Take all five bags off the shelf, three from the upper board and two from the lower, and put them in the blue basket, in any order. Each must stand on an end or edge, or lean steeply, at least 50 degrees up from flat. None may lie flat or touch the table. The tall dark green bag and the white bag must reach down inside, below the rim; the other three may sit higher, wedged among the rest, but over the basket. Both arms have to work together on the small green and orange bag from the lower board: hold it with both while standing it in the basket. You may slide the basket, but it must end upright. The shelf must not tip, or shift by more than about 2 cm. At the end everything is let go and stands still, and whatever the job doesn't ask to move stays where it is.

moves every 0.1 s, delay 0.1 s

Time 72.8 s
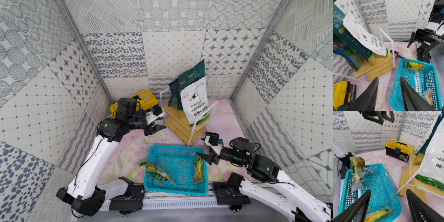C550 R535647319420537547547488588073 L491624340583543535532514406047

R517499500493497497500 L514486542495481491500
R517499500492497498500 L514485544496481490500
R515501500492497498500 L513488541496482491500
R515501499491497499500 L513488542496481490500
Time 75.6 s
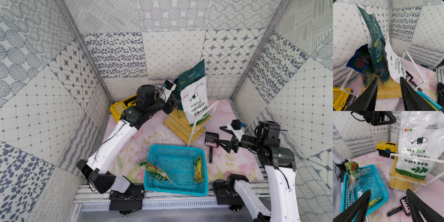C550 R554637327423538552555498583073 L505614367575526561563501423047

hold
hold
hold
hold
hold
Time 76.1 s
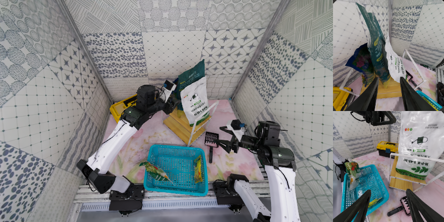C550 R554637327423538552555498583073 L505614366574527561563501423047

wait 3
L501500500
L503500501
L506500503
L510500505499501500500
L515500506
L518499507
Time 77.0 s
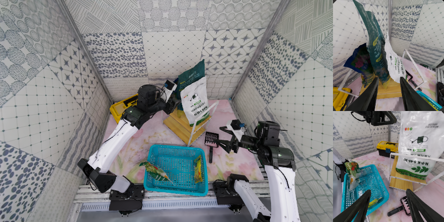C550 R554637328423538552555498583073 L507615368575527560563501422047

L519500507
L519499508
L521498510500499500493
L523496511500499499493
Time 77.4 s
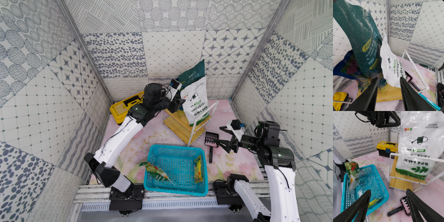C550 R554637328423538552555498583073 L513616370575529559562501421044

L526496512500499499490
L527499512500499499494
L531500511
L532501509
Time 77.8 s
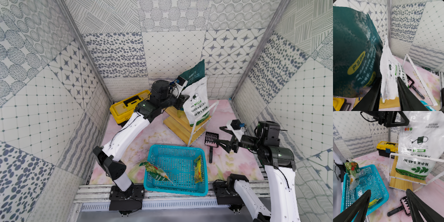C550 R554637328423538552555498583073 L521615375574528561563501423035

L524500506
L514501502
L507501499
L506501498499501500465
